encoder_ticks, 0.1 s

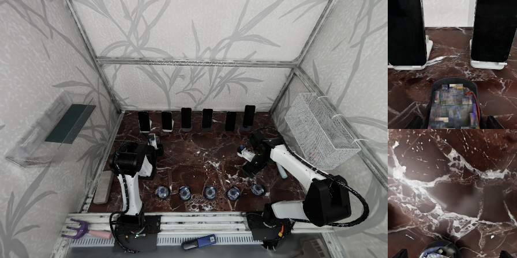R joints 12 77 53 -64 0 -24, 215 -259 88, 4 1 -100, 59 -81 2, 84. L joints -7 118 28 73 -7 -3, 435 269 38, 96 1 -28, 1 -100 1, 63. Camera -122 76 854, 63 -5 -78, -4 -100 3
2184,2926,2653,1325,2050,1777,84,1970,3393,2371,2884,1965,2018,63

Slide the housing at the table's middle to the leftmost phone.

2160,2879,2594,1314,2052,1623,84,2026,3400,2381,2864,1938,2010,59
